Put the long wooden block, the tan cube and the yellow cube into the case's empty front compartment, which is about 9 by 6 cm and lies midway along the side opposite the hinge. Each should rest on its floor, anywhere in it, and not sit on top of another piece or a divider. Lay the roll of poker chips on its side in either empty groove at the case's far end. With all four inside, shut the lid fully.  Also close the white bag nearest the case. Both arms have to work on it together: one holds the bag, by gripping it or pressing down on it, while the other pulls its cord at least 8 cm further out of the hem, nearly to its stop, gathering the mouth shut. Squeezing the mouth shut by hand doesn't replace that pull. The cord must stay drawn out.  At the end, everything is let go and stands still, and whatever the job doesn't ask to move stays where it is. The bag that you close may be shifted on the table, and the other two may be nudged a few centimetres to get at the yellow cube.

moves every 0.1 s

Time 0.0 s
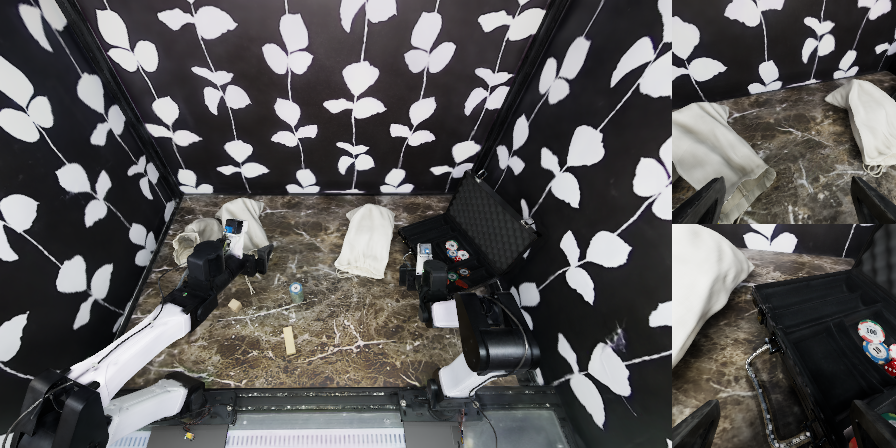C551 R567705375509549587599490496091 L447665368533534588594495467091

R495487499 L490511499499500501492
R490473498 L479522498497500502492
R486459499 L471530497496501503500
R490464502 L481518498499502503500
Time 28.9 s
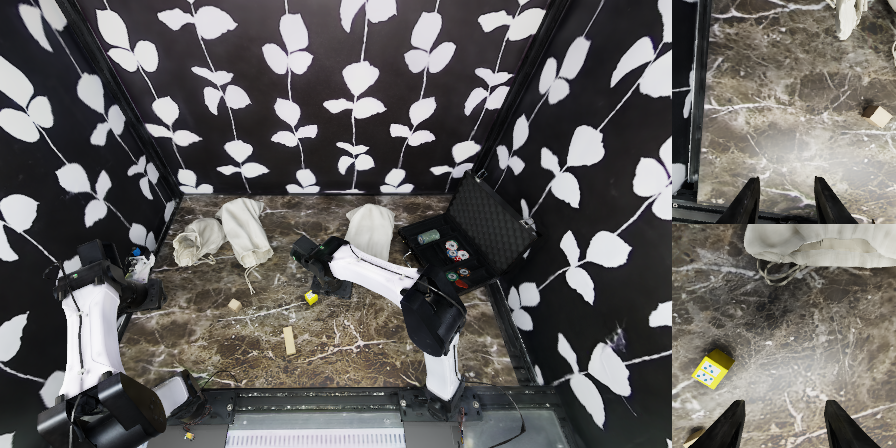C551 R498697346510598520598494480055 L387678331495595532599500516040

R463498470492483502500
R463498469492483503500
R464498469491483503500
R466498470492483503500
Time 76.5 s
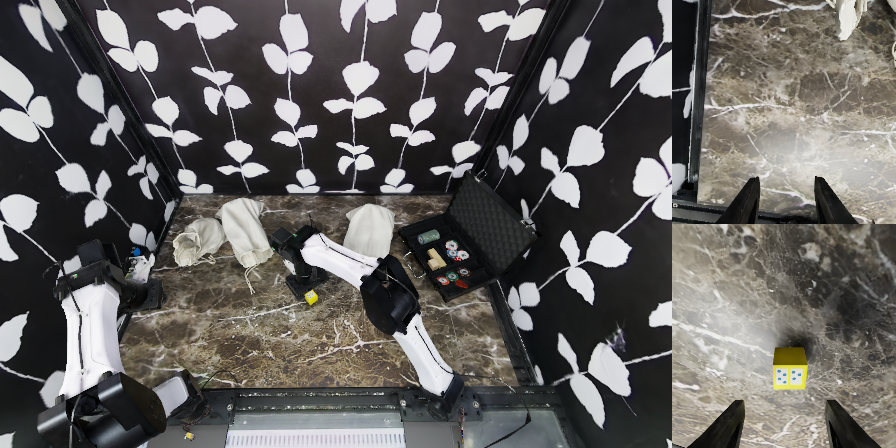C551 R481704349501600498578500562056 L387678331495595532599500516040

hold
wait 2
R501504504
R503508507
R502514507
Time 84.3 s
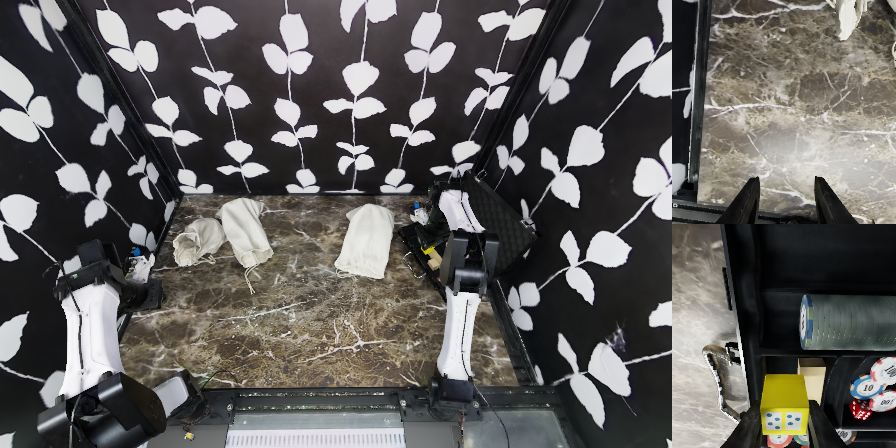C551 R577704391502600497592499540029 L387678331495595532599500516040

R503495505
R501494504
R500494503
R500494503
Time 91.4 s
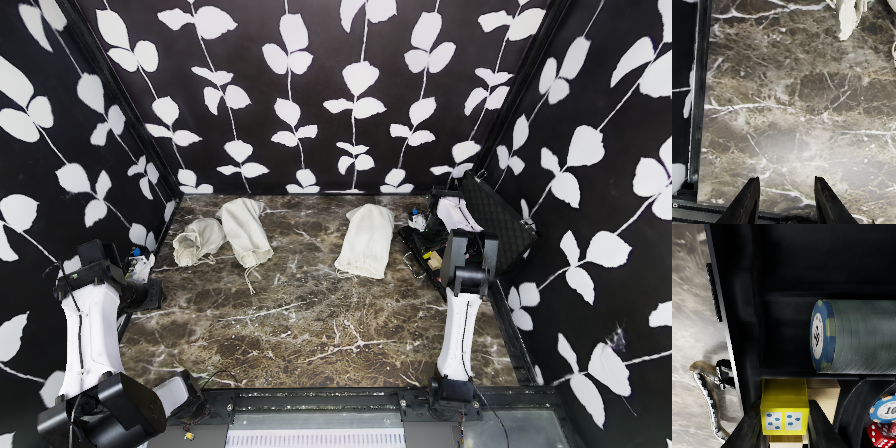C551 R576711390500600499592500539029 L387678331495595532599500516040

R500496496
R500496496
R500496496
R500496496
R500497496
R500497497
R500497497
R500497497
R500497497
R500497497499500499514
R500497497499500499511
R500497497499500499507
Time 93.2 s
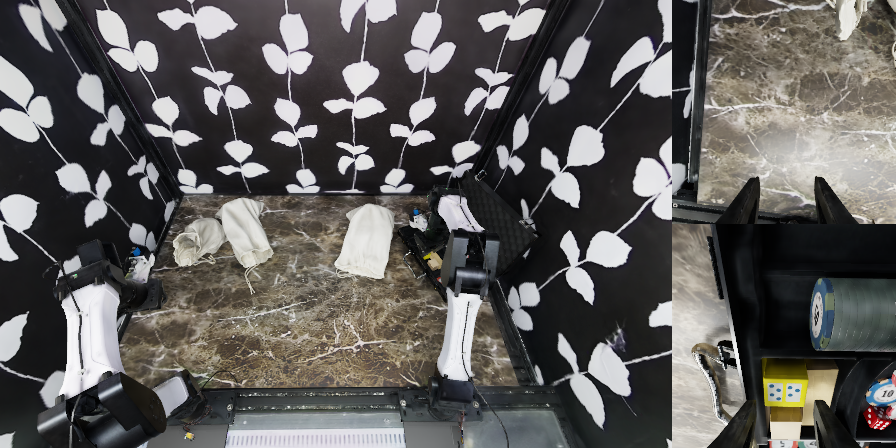C551 R576706387502600495592500540042 L387678331495595532599500516040

R529425499516497486513
R545427499521498480521
R555434499522499476514
R564441505523500474521
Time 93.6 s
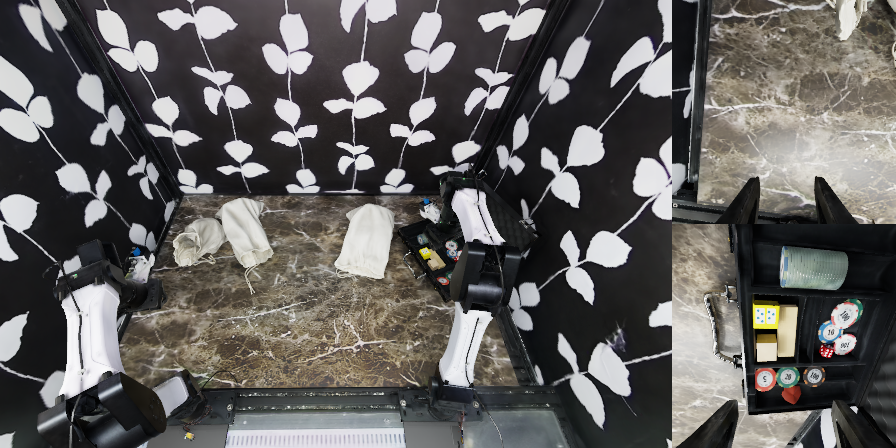C551 R584686382515599508589483543069 L387678331495595532599500516040

R567445509524500473514
R568445517525499472517
R569443522526499472510
R553454525522499478507
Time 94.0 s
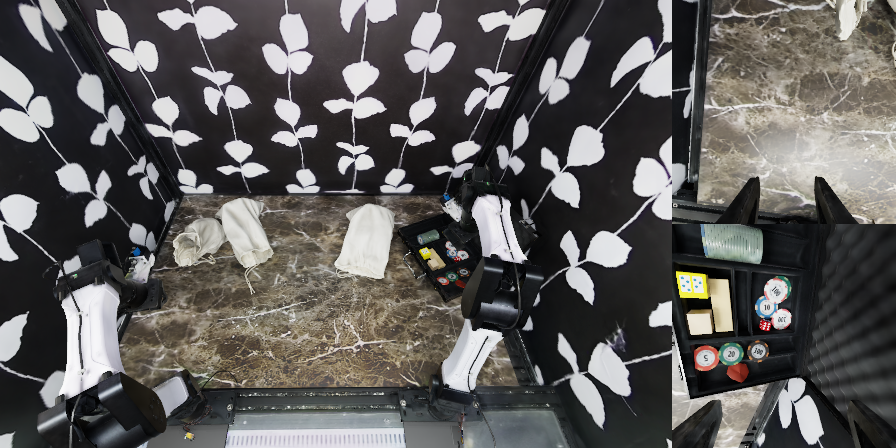C551 R598676380531593521583462542088 L387678331495595532599500516040

R544463526518500481500
R536469525516500484500
R533472524515501485500
R532472522515501486500
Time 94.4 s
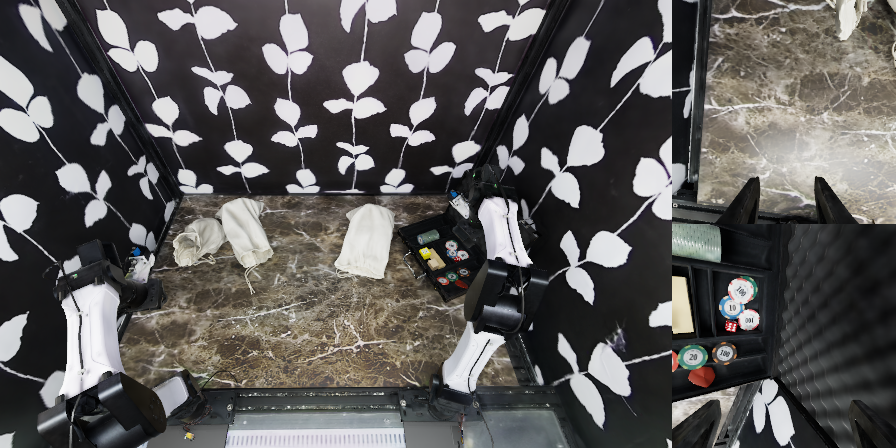C551 R607671383541586530576450541090 L387678331495595532599500516040

R532471520514502487500
R529470519514502488500
R527470518514503489500
R526470518514503490500
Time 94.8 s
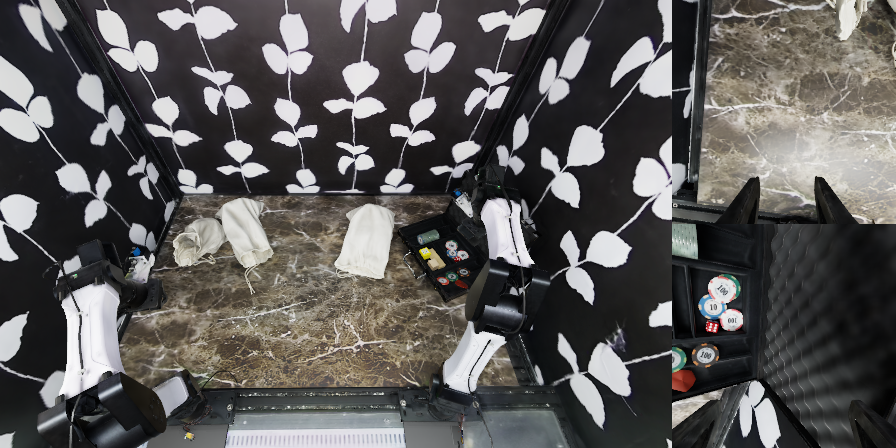C551 R610670385545583532573445541090 L387678331495595532599500516040

R526471517514503490500
R526471516514503490500
R523472516513503491500
R520474514513504492500
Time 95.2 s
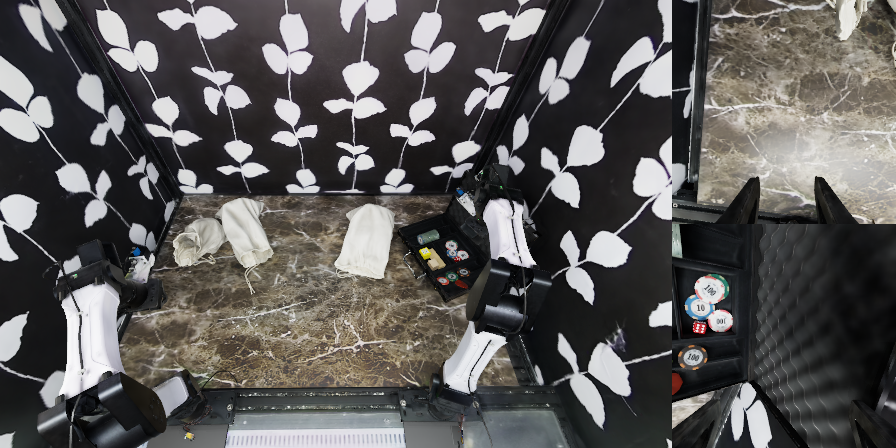C551 R613669386546582534571443541090 L387678331495595532599500516040

R518474513512504492500
R517475513512504493500
R517475513512504493500
R517475513512504493500
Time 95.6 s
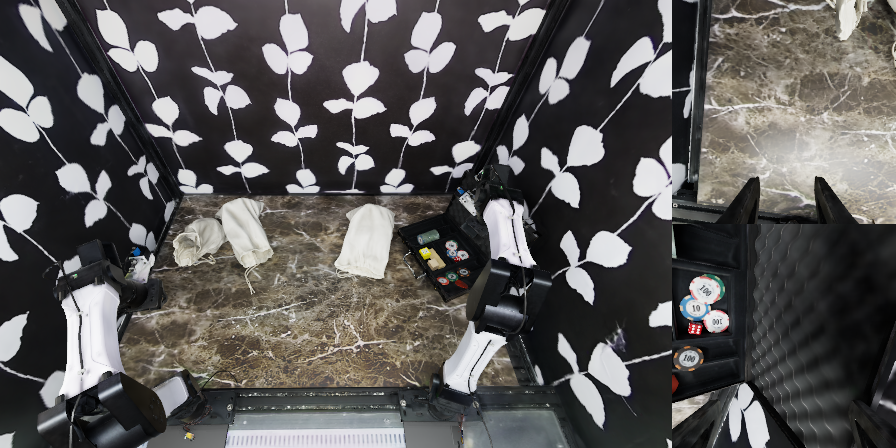C551 R613669386547581535571442540090 L387678331495595532599500516040

R515476512511503494500
R511479510510502495500
R507482509508501496500
R504486508506501497500
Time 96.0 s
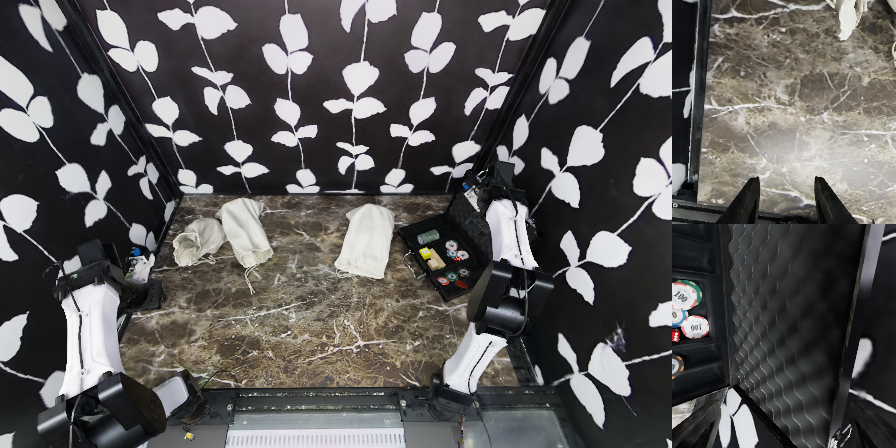C551 R617664389552576540569435533090 L387678331495595532599500516040

R502493505503500499500
R500498503
R499502501
R499503500
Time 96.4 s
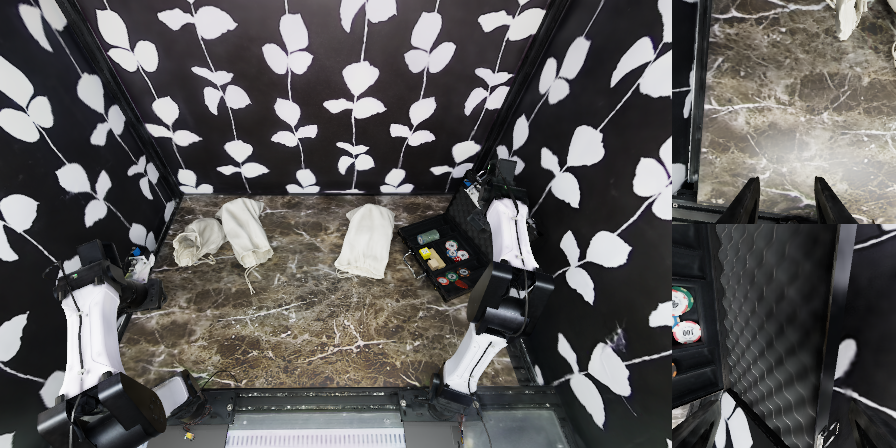C551 R618662390553574541568434531090 L387678331495595532599500516040

R499504500
R498504500
R499504500
R499504500
R499504500
R499504500
R499504500
R512507505
R526510511
R530512512
R529520512
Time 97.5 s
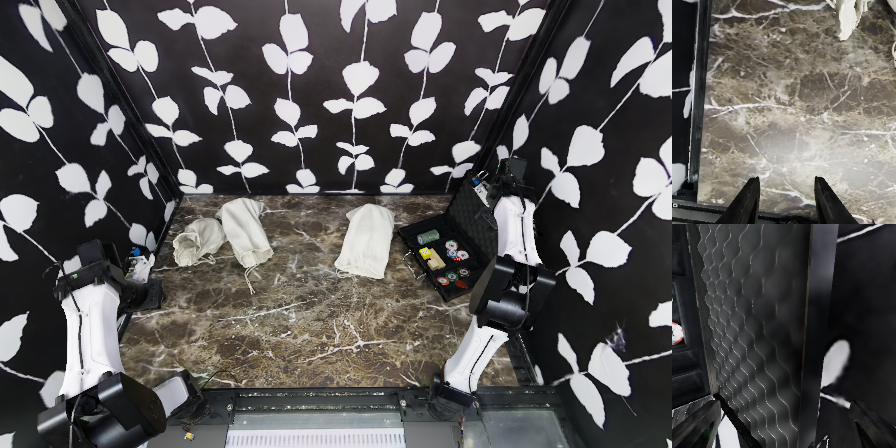C551 R625664392554574540569434530090 L387678331495595532599500516040

R523524513
R515526513
R509527512
R492514503502499498495
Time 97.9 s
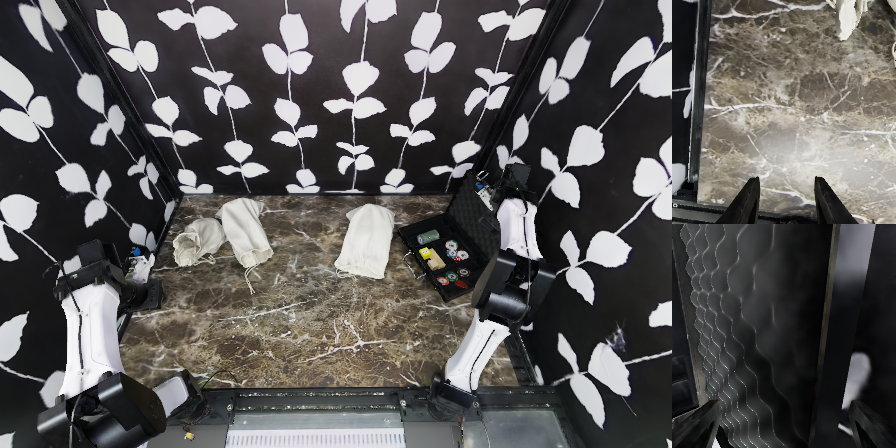C551 R629669394553575540569435531090 L387678331495595532599500516040

R478504495502499497495
R467494488502500496490
R458482486505500496490
R455485483504500497490
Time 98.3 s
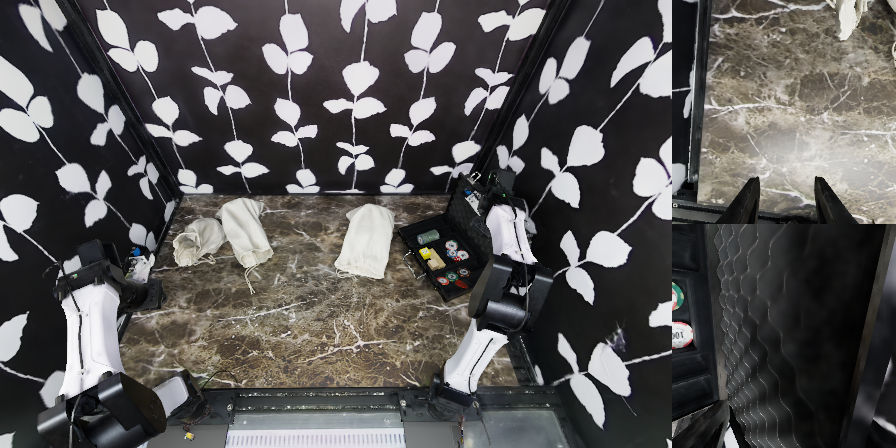C551 R620671391553574541567433533076 L387678331495595532599500516040

R457493481503502498490
R473498485502503498490
R476503485502504497490 L515502503502506499500
R475505484502504496490 L530505507504512498500
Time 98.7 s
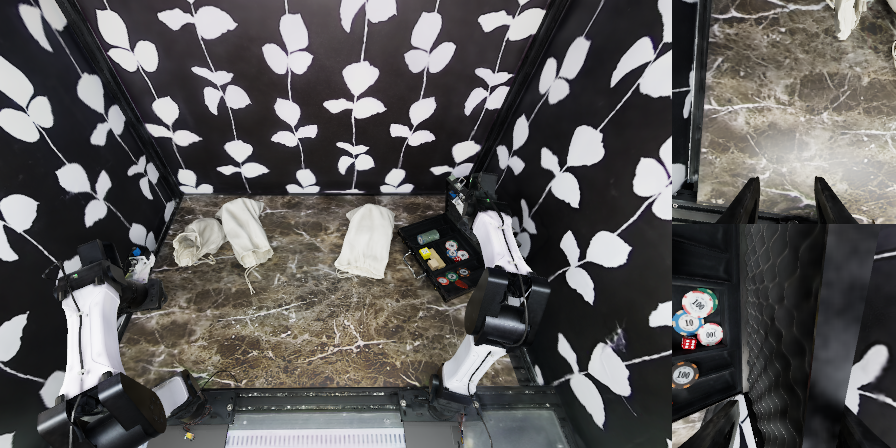C551 R609670387554572543565432533062 L388678331495595532599500514040

R474506483502503496490 L535506507504514498500
R473510484503503496490 L539505509506516497500
R476513485504504495493 L539505511507516497500
R481513487505504495500 L537505510506514497500
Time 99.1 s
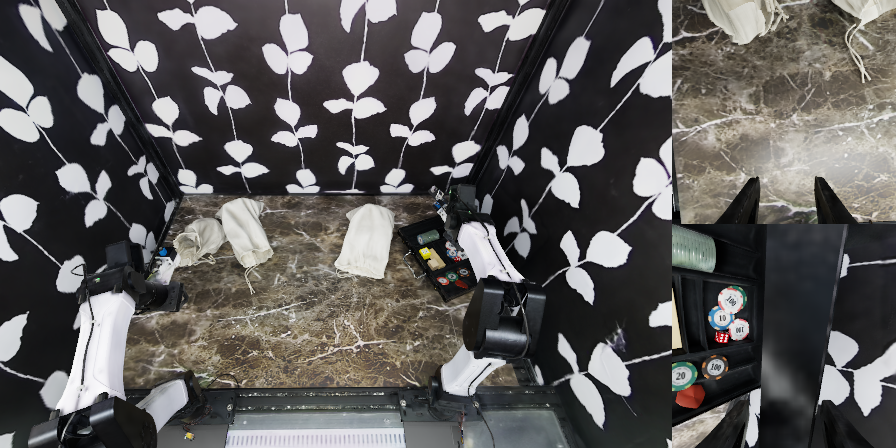C551 R599675382555572542563431535050 L401680333503593536600498495040

R481516489506504495500 L538505511507514497500
R483516490507504494500 L539504512507515497500
R486513491508505494500 L536504511507513497500
R487514492508505493500 L538504512507514496500
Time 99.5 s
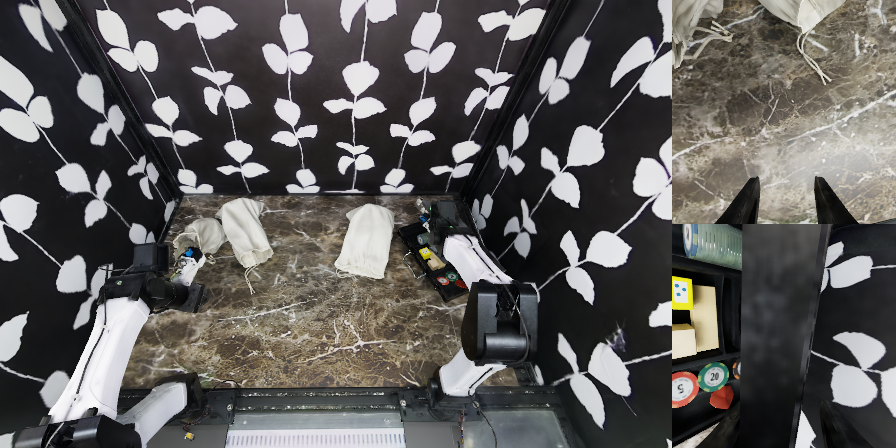C551 R592684378557570542561429535049 L413682335512591539597497477040

R488515493509505492500 L540504513508514496500
R490513494509504492500 L537504512507514496500
R491514494509504492500 L538503513508514496500
R493515496510505492500 L540503514508515496500
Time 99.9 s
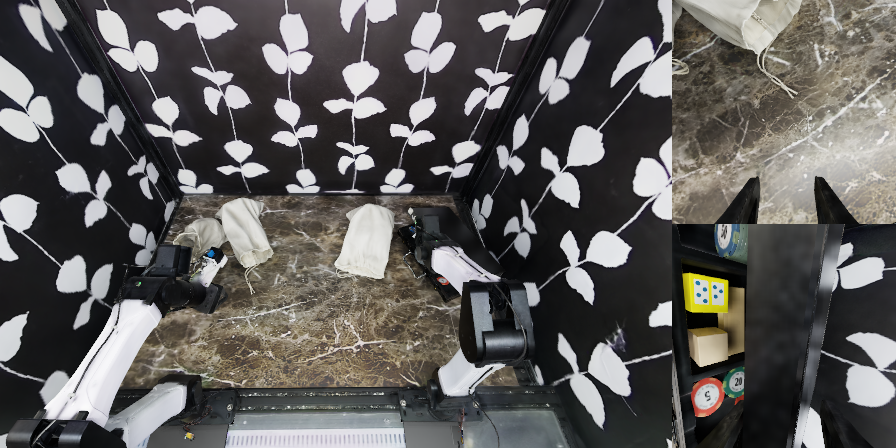C551 R587692375560566544558425533049 L425684338520589541592497461040

R495514497509505492500 L537504513507513497500
R495516497508504493500 L540506514507515496500
R495517497507504494500 L540507515507515496500
R496515496506504495500 L537506514507514496500
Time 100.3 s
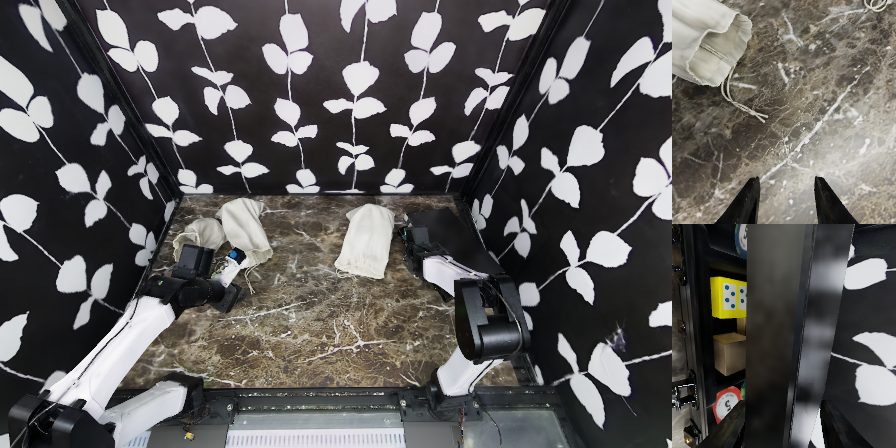C551 R583698374563562546555422531049 L437686341529586541584497446040

R496513497506504495500 L539507515507513495500
R497512496505504496500 L541506516507511495500
R498512496505504496500 L544507516507511494500
R497508495504504497500 L545508517507509493500
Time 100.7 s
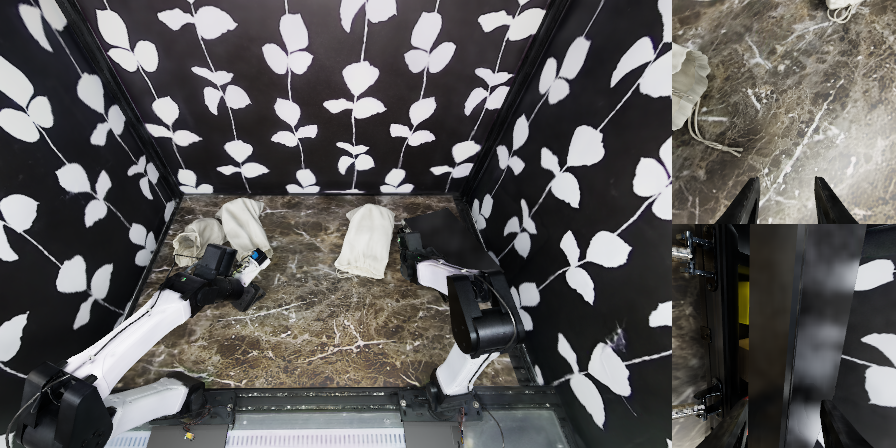C551 R581703374564561547554421529049 L449689344537584540576497435040

R496503494504504497500 L545508519507506493500
R495500493504504497500 L547509520507505492500
R497499493503504496500 L534505516506503493500
R498500491502504496500 L532504518506502493500
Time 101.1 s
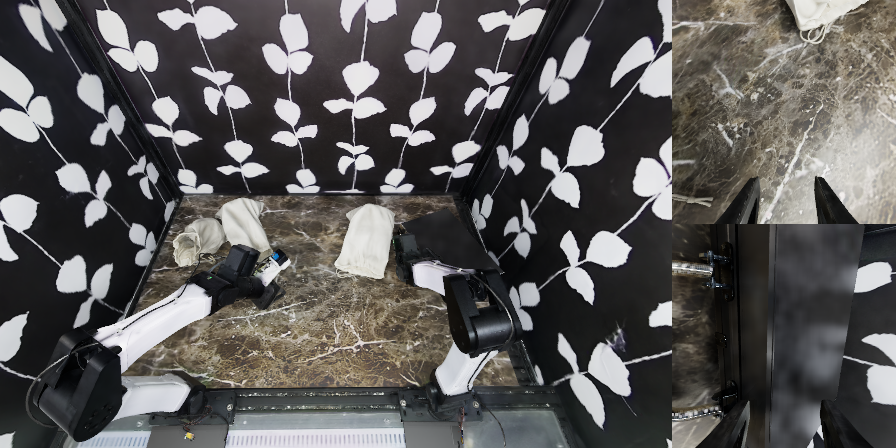C551 R578703374564560548554420527049 L461693348544581539571496430040

R498501490501503496500 L535505518507502493500
R495502489500503497500 L543509519507504493500
R497502488500503497500 L534505516506503494500
R496498487499503497500 L534501519507503493500
